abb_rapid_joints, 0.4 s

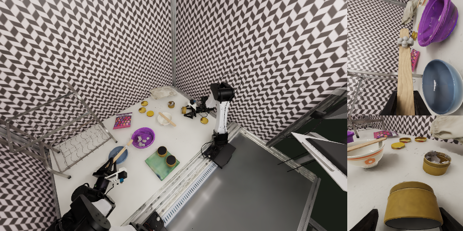R joints -39 120 44 19 -71 -55, 362 -397 24, 74 61 -29, 64 -77 -2, 82. L joints 11 101 22 70 61 85, 351 227 126, 65 -75 -9, -25 -10 -96, 19. Camera -33 141 765, 45 -45 -77, -71 -71 0
T_ROB_R: MoveAbsJ [-39.3,120.1,43.9,19.3,-71.0,-54.6], vmax, fine, tool0;
T_ROB_R: g_MoveTo 82.4;
T_ROB_L: MoveAbsJ [11.3,101.0,21.5,69.8,60.7,84.5], vmax, fine, tool0;
T_ROB_L: g_MoveTo 19.5;

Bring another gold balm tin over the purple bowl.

T_ROB_R: MoveAbsJ [-39.7,120.1,43.6,23.1,-73.8,-52.8], vmax, fine, tool0;
T_ROB_R: g_MoveTo 83.4;
T_ROB_L: g_MoveTo 0.0;
